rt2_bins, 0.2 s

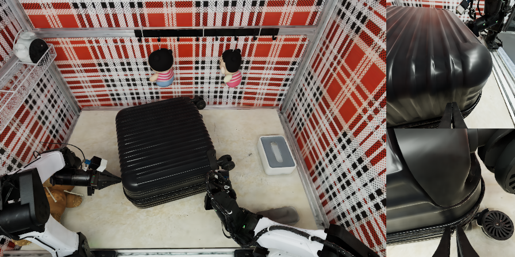R 236 -133 111, 86 28 -42, 19 -95 -23, 10. L 233 205 169, 7 -94 -32, -99 -9 5, 0. Camera -122 -67 885, 64 0 -77, -1 -100 -1

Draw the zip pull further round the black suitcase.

0 128 128 128 128 128 127 254 128 128 128 128 128 128 255
